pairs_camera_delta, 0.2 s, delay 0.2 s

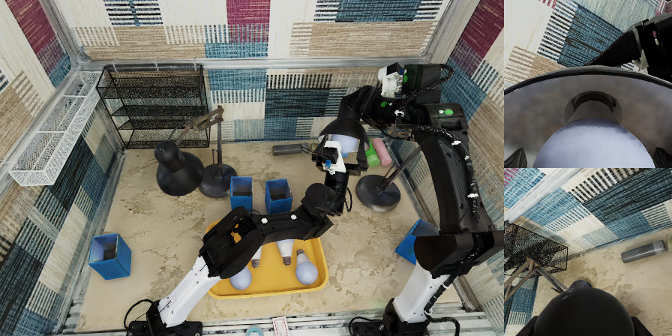R 266 -163 758, -47 -26 84, 76 37 54, 59. L 239 -74 751, 22 -96 16, 86 11 -50, 86. Camera 886, 0 -65 -76

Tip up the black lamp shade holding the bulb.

R: position x=+4 y=-3 z=+1 rotation rx=-2.4 ry=-1.4 rz=+5.7 grip=+21 | L: position x=-8 y=+40 z=-2 rotation rx=-2.0 ry=+0.4 rz=-0.5 grip=+1
